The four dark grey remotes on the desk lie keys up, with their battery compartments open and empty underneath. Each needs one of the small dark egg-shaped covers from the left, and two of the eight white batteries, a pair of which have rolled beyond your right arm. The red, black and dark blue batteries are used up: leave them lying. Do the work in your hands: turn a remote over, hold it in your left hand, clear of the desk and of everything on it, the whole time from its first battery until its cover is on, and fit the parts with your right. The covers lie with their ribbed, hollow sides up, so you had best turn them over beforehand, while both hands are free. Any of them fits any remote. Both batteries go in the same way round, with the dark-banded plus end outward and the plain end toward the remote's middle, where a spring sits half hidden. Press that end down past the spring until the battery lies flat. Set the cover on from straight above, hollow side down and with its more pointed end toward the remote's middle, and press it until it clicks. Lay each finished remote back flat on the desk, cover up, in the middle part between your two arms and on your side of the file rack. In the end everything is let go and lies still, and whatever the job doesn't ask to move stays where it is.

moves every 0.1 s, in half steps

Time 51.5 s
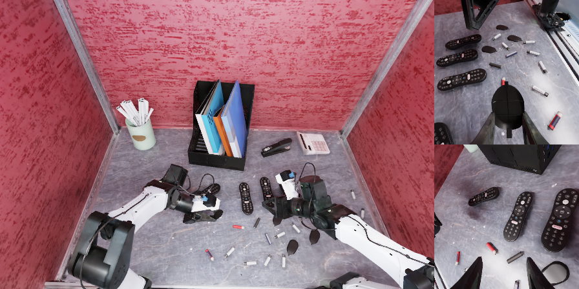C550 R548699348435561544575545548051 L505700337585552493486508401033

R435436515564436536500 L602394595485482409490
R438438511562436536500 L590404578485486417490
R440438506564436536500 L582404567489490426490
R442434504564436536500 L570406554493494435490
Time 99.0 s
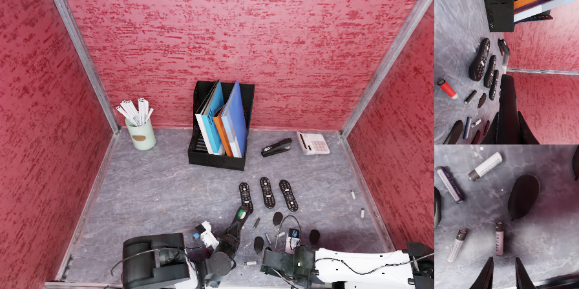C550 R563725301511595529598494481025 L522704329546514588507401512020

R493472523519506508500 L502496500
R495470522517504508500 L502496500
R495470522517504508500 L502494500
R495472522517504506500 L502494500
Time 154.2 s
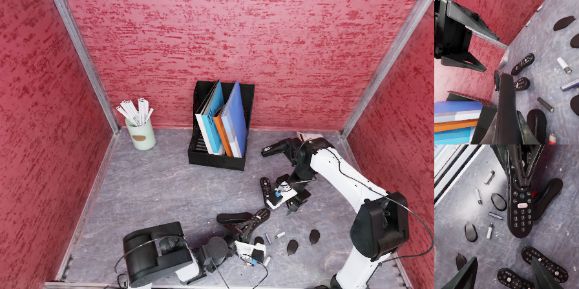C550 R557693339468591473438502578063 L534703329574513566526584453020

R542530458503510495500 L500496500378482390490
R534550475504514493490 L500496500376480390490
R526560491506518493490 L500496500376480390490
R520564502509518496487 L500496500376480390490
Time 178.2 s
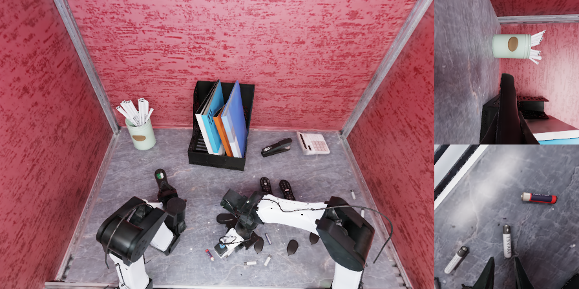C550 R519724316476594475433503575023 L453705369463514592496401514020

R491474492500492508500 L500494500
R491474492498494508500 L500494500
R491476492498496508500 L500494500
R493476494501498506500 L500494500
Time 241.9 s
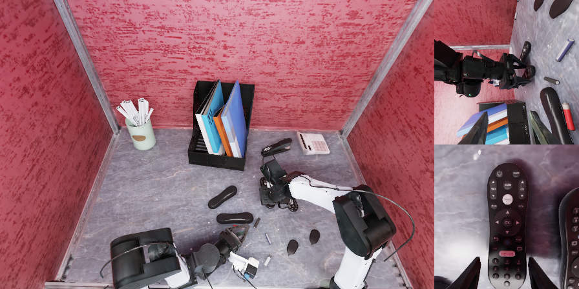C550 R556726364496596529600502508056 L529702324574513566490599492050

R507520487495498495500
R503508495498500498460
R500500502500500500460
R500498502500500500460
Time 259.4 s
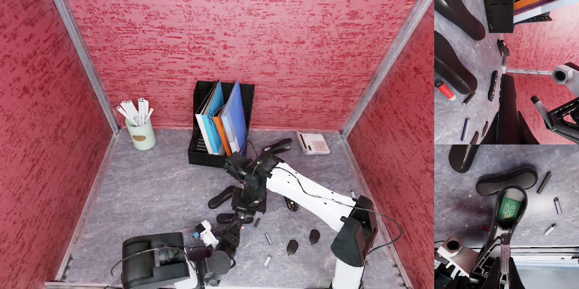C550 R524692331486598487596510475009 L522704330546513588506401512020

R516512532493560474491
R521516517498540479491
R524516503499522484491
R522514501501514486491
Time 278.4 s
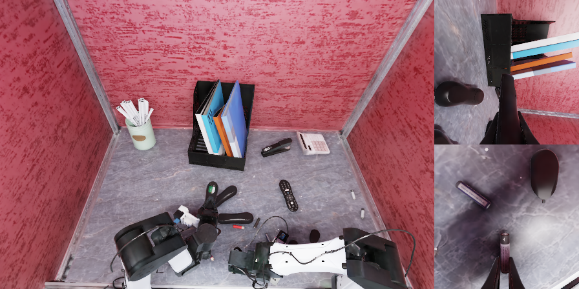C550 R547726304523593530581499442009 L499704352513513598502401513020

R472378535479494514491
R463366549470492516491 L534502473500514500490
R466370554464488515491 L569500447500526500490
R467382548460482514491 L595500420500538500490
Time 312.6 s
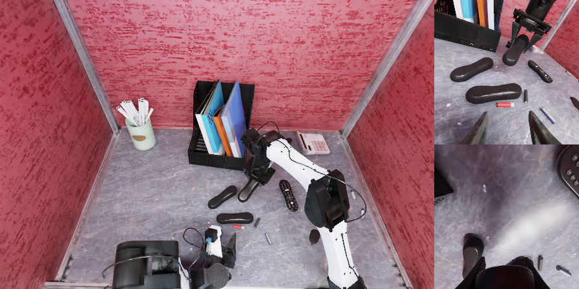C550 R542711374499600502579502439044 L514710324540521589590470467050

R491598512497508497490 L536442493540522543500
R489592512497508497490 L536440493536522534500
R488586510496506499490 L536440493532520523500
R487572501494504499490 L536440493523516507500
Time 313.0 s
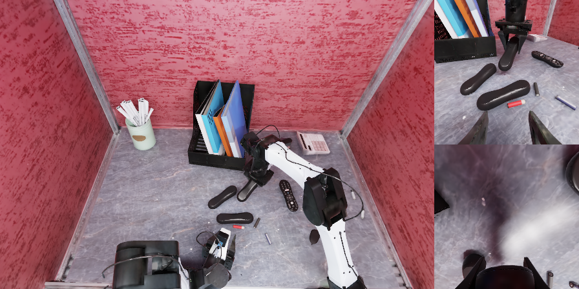C550 R542717378500600505576503435044 L514710324539521590591503459050

R487570493492500500490 L538440494527518516500
R488570489490500500490 L538440494531520525500
R487572485488498499490 L538440494538522535500
R487572485488498499490 L538440494538522535500
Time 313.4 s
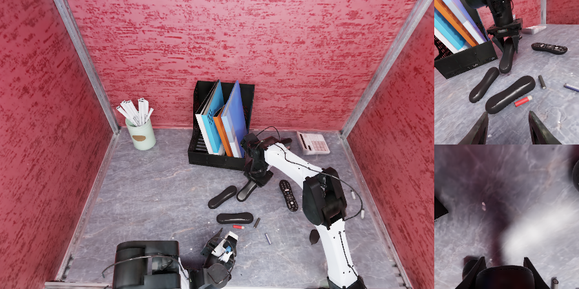C550 R542720379500600506575504434044 L514710324539521590584530456050

R487574483488498499490 L538440494547526557500
R487574483488498499490 L538440494557530578500
R487570483488498499490 L538440494547526557500
R487562483488498499490 L538440494533520527500
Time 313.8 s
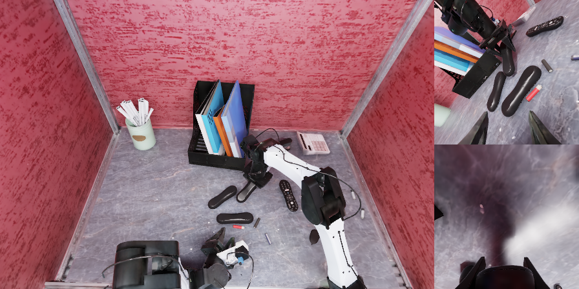C550 R542722379500600506575504434044 L514710324539521590558570458050

R488558481488498499490 L538440494519516498500
R490556481488498499490 L538440494512512484500
R490556479488496497490 L538440494509512477500
R490556479488496497490 L538440494508510473500
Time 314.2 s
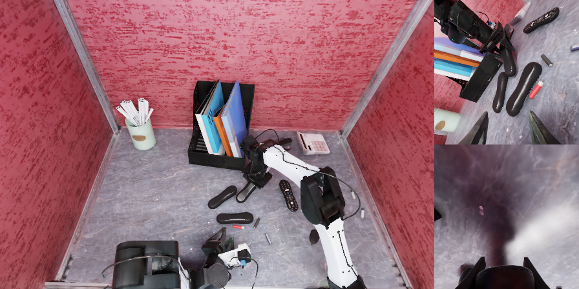C550 R542724379500600506575503434044 L514710324540521589550577460050

R490548479488498499490 L538440494504510470500
R489530485492498500490 L534444495504508470500
R492520488494498501490 L528454496502506472500
R494516491 L515472497502504480500
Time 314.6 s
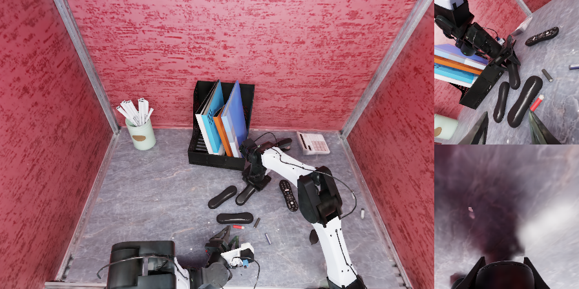C550 R542728378500600503575502434044 L518705323544515588555573460050

R496512491 L508484500501502488500
R497508493 L504492501500500492500
R497502493
hold
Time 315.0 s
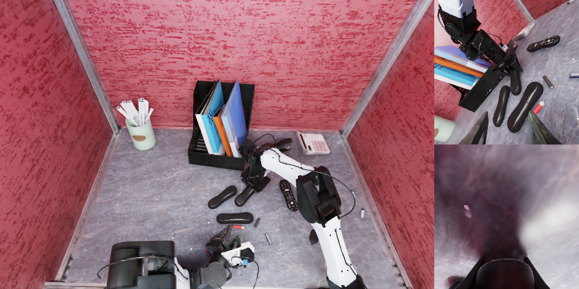C550 R541729377500600501575501434044 L519702323546513588559570460050

hold
L498506502
R504498499 L498506500
R504498501 L498506500
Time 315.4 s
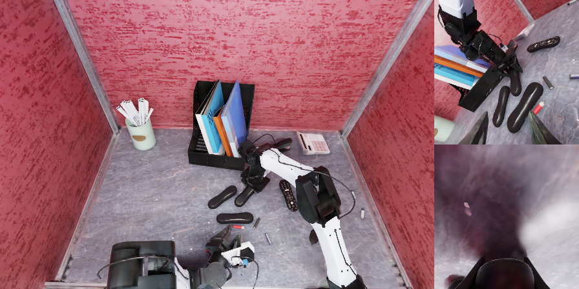C550 R541729377500600501576501434044 L519702323546513588559570459050

R504498501 L498504500
R504498501
R504498501
R504498501
R504498501
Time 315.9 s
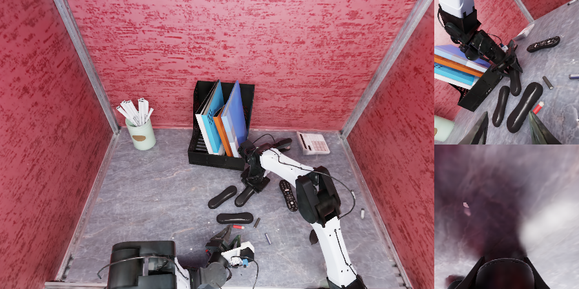C550 R541730377500600501576501434044 L519703323546513588559569459050

R504498501
hold
R502498502
R502498502
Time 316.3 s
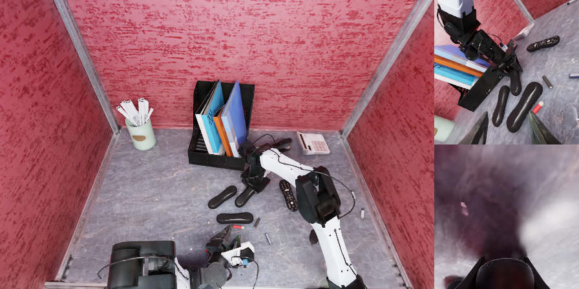C550 R541730376500600500575500434044 L519703323546513588559570459050

R502498502
R501498504
R502496502502500500516 L500500500522506541500
R500494502502500500516 L500500500542510581500
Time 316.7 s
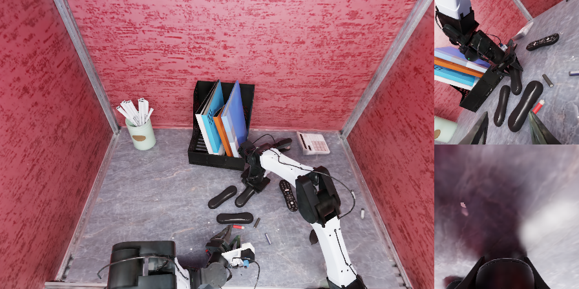C550 R541730376501600501575500434051 L519703323546513588552576461050

R500482502504500501519 L500500500551514597500
R498472502505500503505 L500500500551514597500
R496450501509500508500 L500500502544510581500
R496426501514500511500 L500500502537508567500
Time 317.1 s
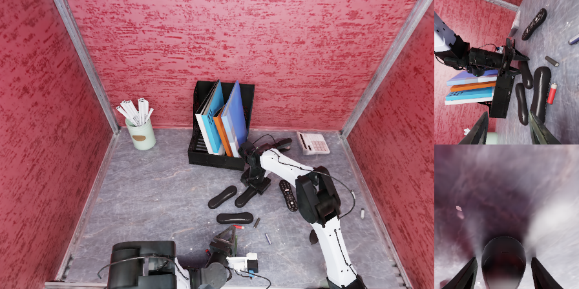C550 R542730376503600501575499434063 L519703323546513588513597479050

R493406503517500514500 L500500502526506549500
R488390508521500517500 L500494502520504533500
R517400514518480512500 L500494502512502519500
R552422513509460506500 L500494502508502510500
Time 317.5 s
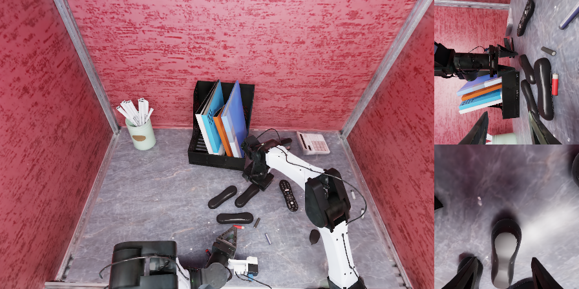C550 R543719376499600507578505438063 L519704323546514588495599487050

R581440513502444500500 L500494502505500505500
R597448517498436498500 L500494502
R589454513498428500500 L500494502
R574454510500424502500 L500494502
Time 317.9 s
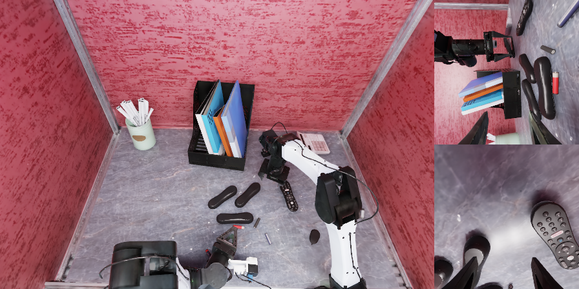C550 R560717379502600502591499459063 L519704323546514588492599488050

R567460510501420504500 L500494502
R570466515501420504500 L500494502
R558482514503428507500 L500494500
R545496512503438507500 L500494500
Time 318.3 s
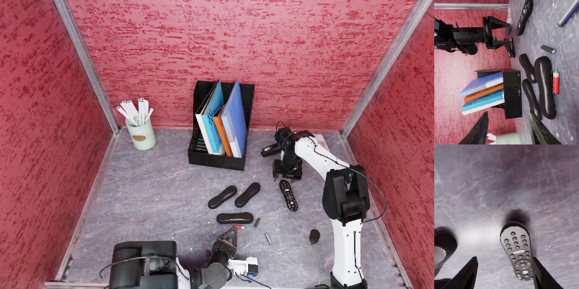C550 R573717380503600498600497491063 L519704323545513588492599489050

R525502509503450507500 L500496500
R512502513504458509500 L500496500
R503496517508470510500
R501498516506478509500
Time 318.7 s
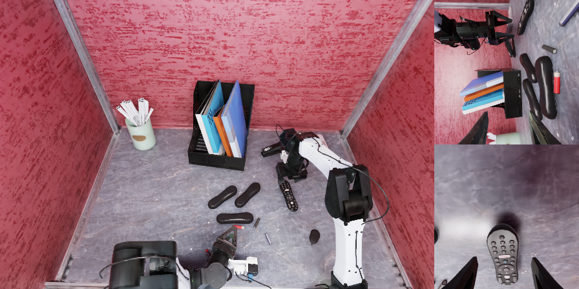C550 R576719380503600497600497509063 L518703323545513588493599489050

R497496514506486509500
R493492513506492509500
R491492512506496509500
R491492512506498509500
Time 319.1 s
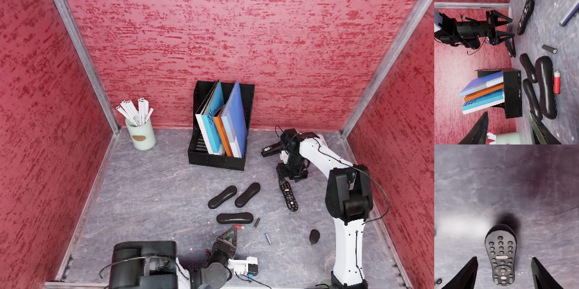C550 R577719380503600497599497513063 L518703323545513588493599489050

R491492512506498509500
R491492512506498509500
R492492510507498508500
R492494507505500507500
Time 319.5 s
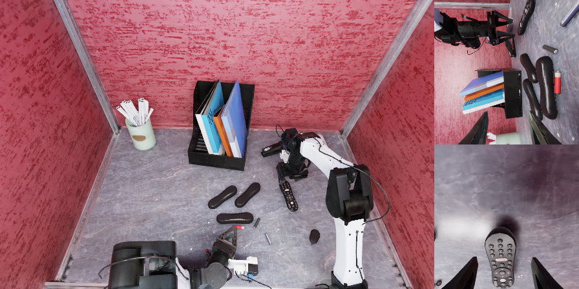C550 R577719381502600499599498514063 L518703323545513588493599489050

R493494503
R494492501
R498490502
R500490502
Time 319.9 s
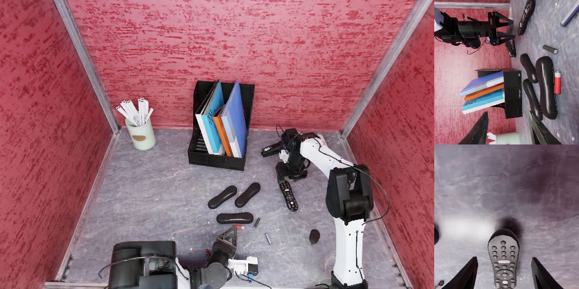C550 R576720382500600499599500514063 L518703323545513588493599489050

R500490500
R500490500
R502490500
R502494500
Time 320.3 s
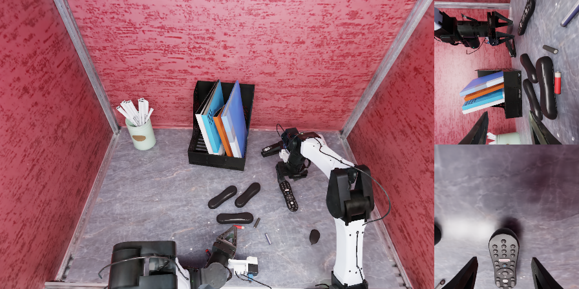C550 R576719382499600500599501514063 L518703323545513588493599489050

hold
hold
hold
R500534492498496498500
R499566485498492498500
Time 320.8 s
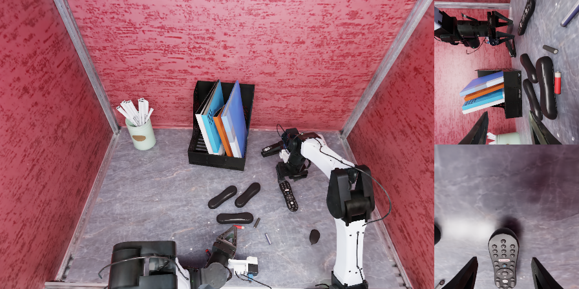C550 R576719382499600500599501514063 L518703323545513588493599489050

R499568487500492498500
R496550501504494501500
R492524519508496502500
R492512519508496502500
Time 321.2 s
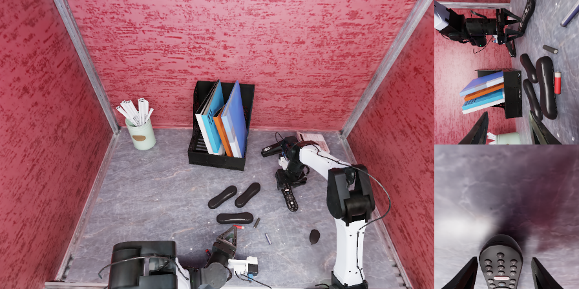C550 R577727379500600499599501516063 L518703323545513588493599489050

R494512511
R495512505
R496512501500498500492
R496512499498498500492
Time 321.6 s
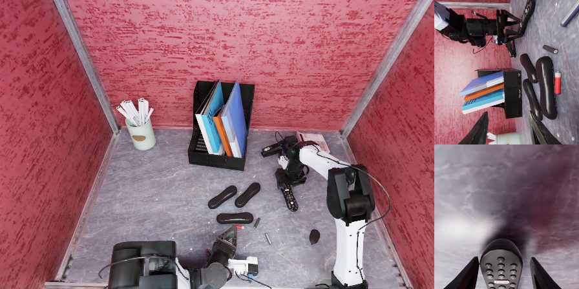C550 R577727380499600501599501516058 L518703323545513588493599489050

R496510499498498500495
R496510499
R498510500
R498508500
R500508498498500500460
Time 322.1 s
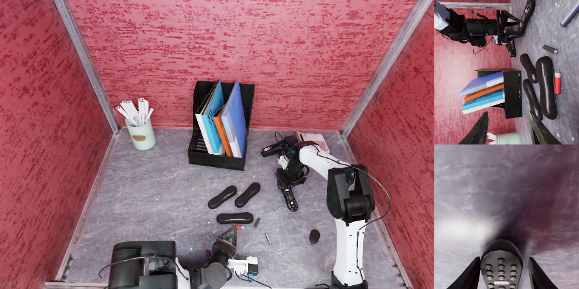C550 R576727380499600501599501517050 L518703323545513588493599489050

R500508498498500500460
R500508498498500500460
R500508498498500500460
R500506498498500498460
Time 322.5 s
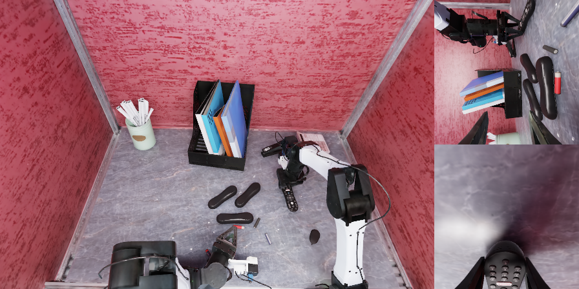C550 R576728380499600501599501517045 L518703323545513588493599489050

R500494498
R500482498
R498454498
R499426496
R462400476496518501490
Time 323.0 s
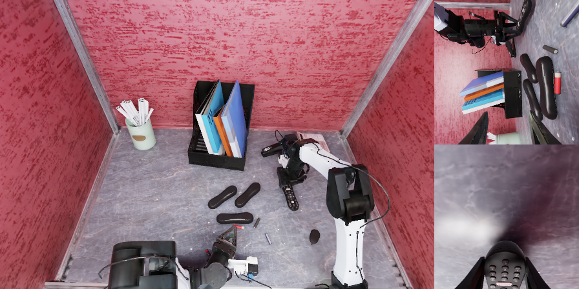C550 R576724380499600499599501516045 L518703323545513588493599489050

R425388449493536505490
R390392421491552504490
R373394405491562506490
R371406405491570506490
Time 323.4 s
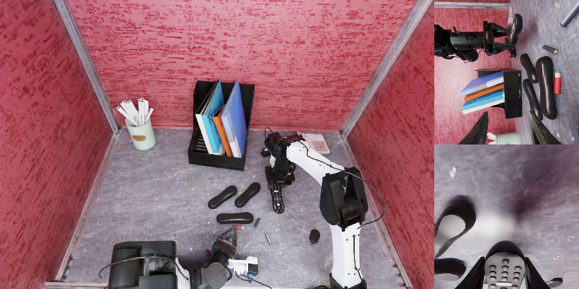C550 R559715370500600493600500499045 L518703323545513588493599489050

R374418410491576506490
R394440422493572505490
R410458432493566505490
R437464450495556503490
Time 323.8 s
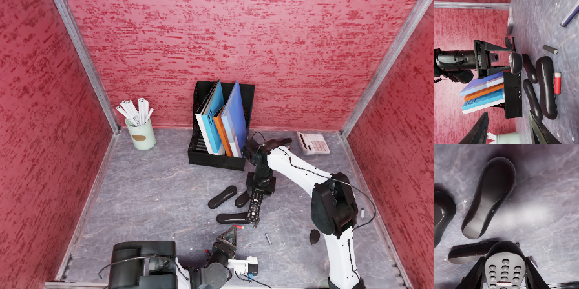C550 R542712359498599489597500475045 L518703323545513588493599489050

R453466463497546503490
R472468476500536502490
R481468484502526502490
R490468490502518502490
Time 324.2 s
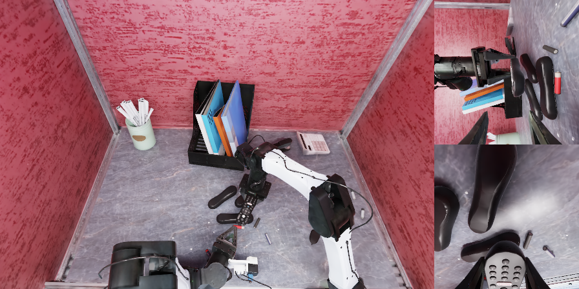C550 R536712355496599487591498459045 L518703323545513588493599489050

R493470492503512503490
R497470495503508503490
R497470495503506503490
R497468495503504503490
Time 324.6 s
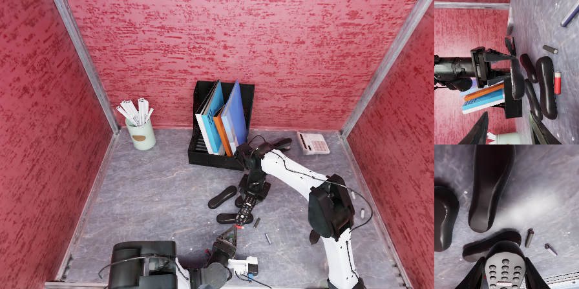C550 R535712355496599487590498456045 L518703323545513588493599489050

R497470495503504503490
R497470495503504503490
R498470498505502505490
R498474500505502505490
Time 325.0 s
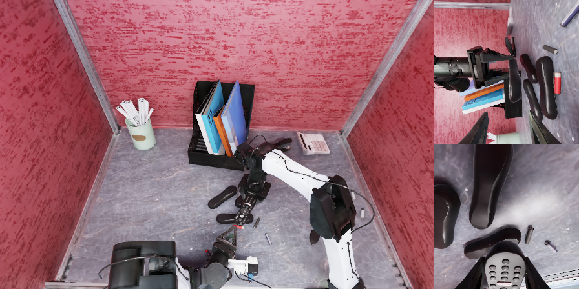C550 R535710354495599488589499455045 L518703323545513588493599489050

R500482502
hold
R502506500
R502508502
R502508502
R502508502
R500508502
R500506500
R500506500
R500506500
R500506500
R484498478500494498490 L504502509
R473492462500492498490 L509502516
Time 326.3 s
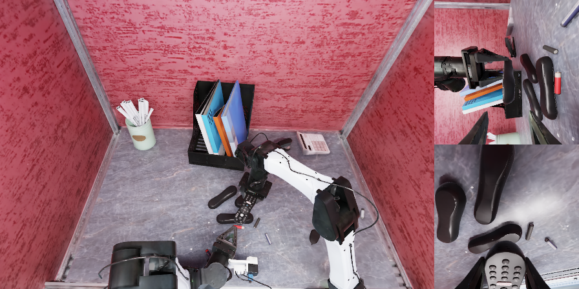C550 R534707353494599489589501455045 L519703323545513588494599489050

R472490459500492498490 L509502516
R475488456 L508506518
R486484460 L509510516
R490482461 L509510516
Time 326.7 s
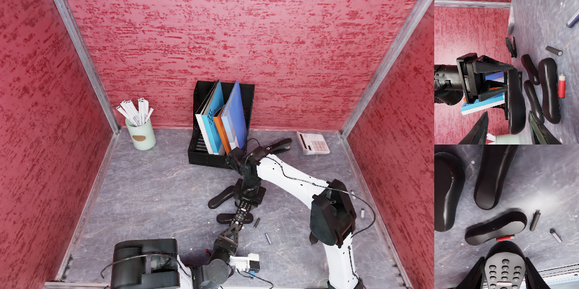C550 R529708347495599487591499459045 L520703325545513588495599489050

R491480467 L509506514
R489480473 L505506513
R492482480 L504506511
R495484485 L505508513
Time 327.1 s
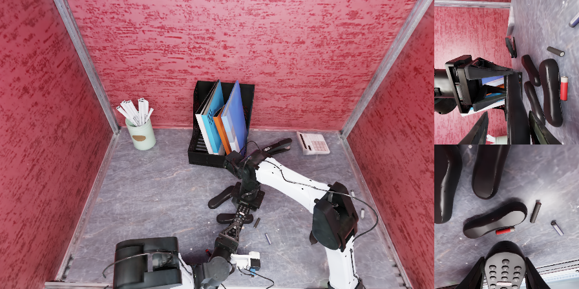C550 R528707343496599488591499459045 L520703327545513588494599488050

R497486485 L509508516
R497486485 L510508521
R497484485 L508506518
R496484489 L508504512
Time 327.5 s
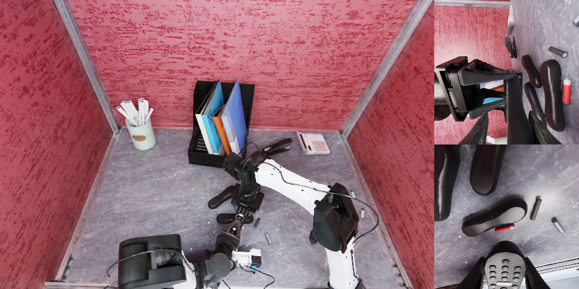C550 R527707342496599488591499458045 L521703329545513588494599488050

R498484489 L505504507
R500486492 L503506505502502500492
R499486494 L501506504502502500492
R501486494 L501506504
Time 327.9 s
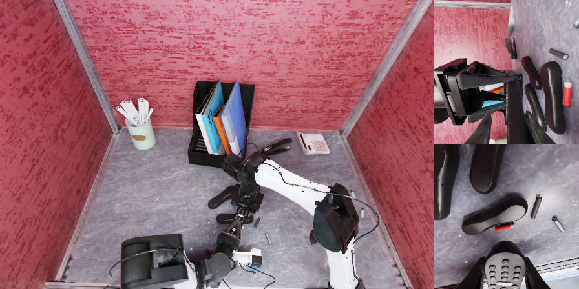C550 R527707341496599488591499458045 L522704329546513588494599489042

R501486494 L499504504
R501486494
R499486496
R498492498 L500502500500500502460
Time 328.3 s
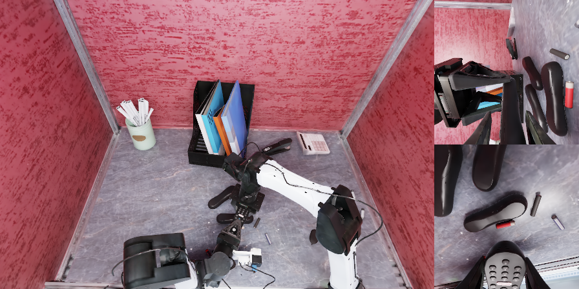C550 R527705340494599489591500458045 L522704329546512588494599489031

L498504500498500502460
L498502500498498502480
L498502500498498500480
L498502500498498500480
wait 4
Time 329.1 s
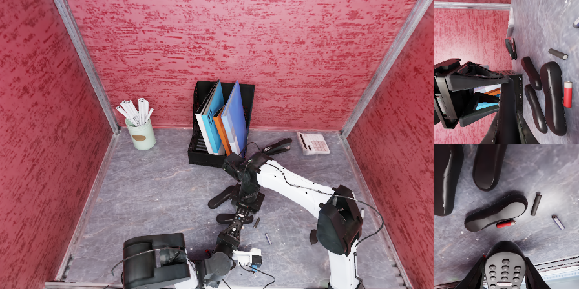C550 R527705340494599489591501458045 L522704329546513588494599489020

R500502500500500500518
R500502500500500500518
R500502500500500500516
L500494502
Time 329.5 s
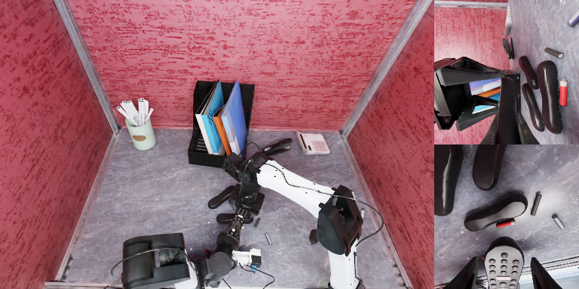C550 R527705340494599489591501458061 L522705329545515588493599487020

L502490502
L502490500
R502456500 L502490500
R502412500 L502490500
R550406513506494499500 L502490500482496457490
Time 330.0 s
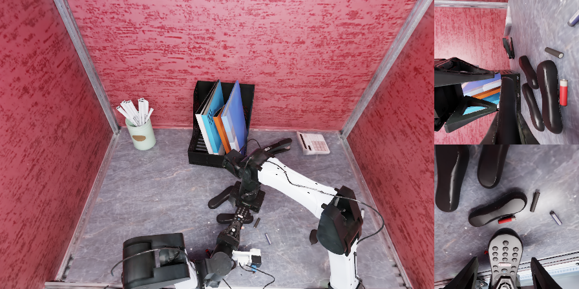C550 R526701340494599490591501458061 L522705329545515588493599487020

R604428522511490498500 L502490500462490418490
R657476523510488490500 L502492500445486386490
R675498535515486489500 L502496500434484369490
R663514543521480490500 L502496500430482360490
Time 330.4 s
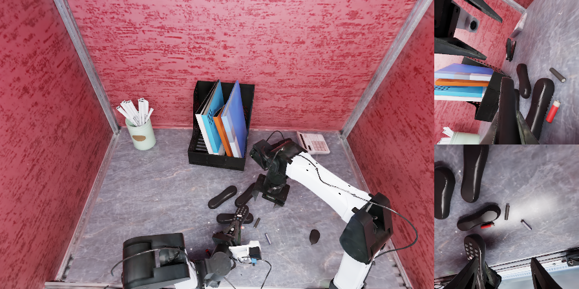C550 R548693343494600494591503458061 L522704329545514588541584466020

R649524550526476491500 L502498500427482356490
R645530558528474492495 L502498500425482353490
R644528563530472492495 L502498500425482353490
R645526566530472492492 L502500500425482353490
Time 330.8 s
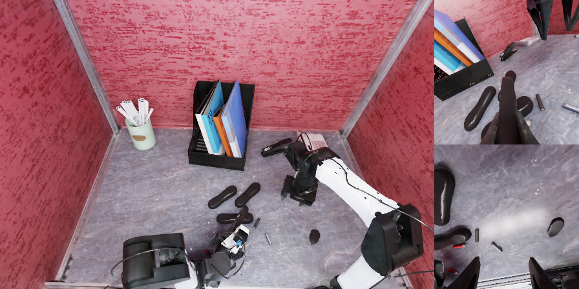C550 R572699348496600502593504464056 L522704329546513588585523453020

R648526564530470492494 L500500500423482353490
R648526564531470490492 L500502500423482353490
R648526562531470488494 L500502500425482355490
R648524564531468488492 L500502500425482355490
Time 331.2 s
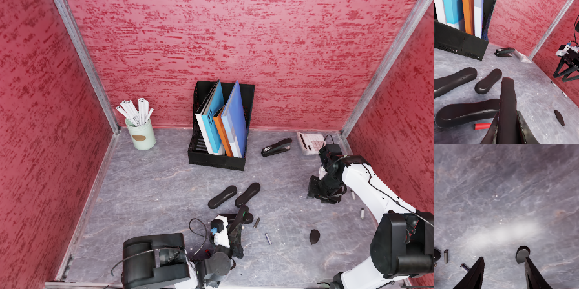C550 R596705354498599511595506470046 L522703329546513588578447467020

R648524564531468488494 L500502500425482355490
R648530564529468488492 L500504500433484373490
R644542563527468487494 L500504500440486389490
R640558561523468489491 L500504500453490414490
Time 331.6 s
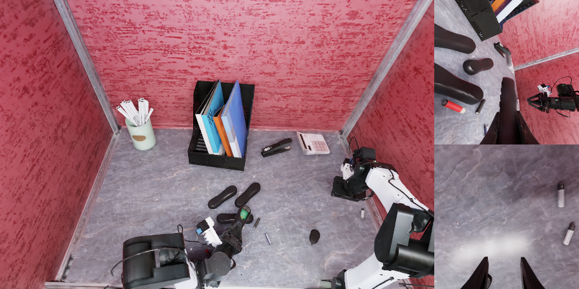C550 R621709360501597523597504477035 L522703329546512588532405496020

R638562560525470489494 L500504500463492433490
R621552556525472489492 L500506498475494456490
R605540555525474489494 L500508500482496470490
R577526551521476490500 L500508500489498483490
